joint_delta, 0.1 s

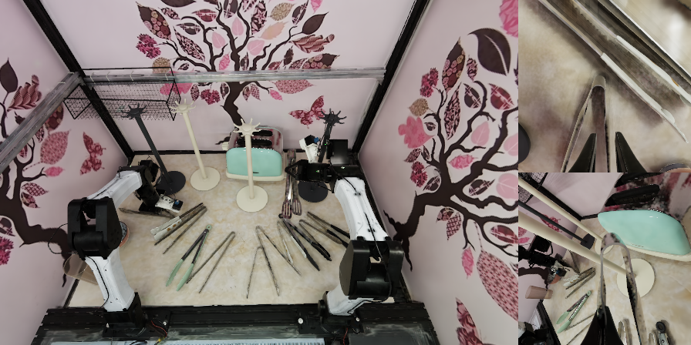R joints -3 91 81 -36 -50 9, 408 -194 268, 49 74 -46, 39 -66 -64, 3. L joints 2 117 90 -63 1 102, 384 313 51, 0 0 -100, -98 18 0, 19. Camera -108 -95 883, 64 0 -77, -2 -100 -2

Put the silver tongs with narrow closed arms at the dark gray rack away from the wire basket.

R436462497607400430497 L500500500500500500499
